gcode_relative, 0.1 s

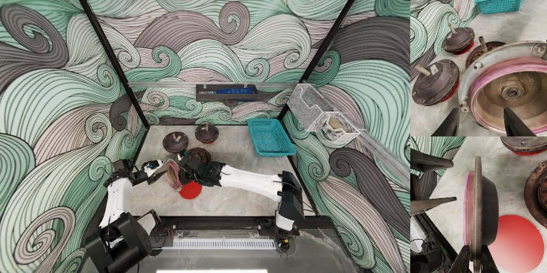R 206 181 186, 29 63 -72, 55 -73 -41, 11. L 250 289 174, 61 -66 -43, -79 -53 -31, 53. Camera -55 60 795, 65 0 -76, 0 -100 0

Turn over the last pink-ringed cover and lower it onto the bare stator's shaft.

T1 G91 G1 X-0.5 Y0.0 Z0.1 A0.0 B0.0 C0.0 S0.0
T2 G91 G1 X-3.1 Y7.3 Z5.2 A0.3 B0.1 C-0.2 S54.3
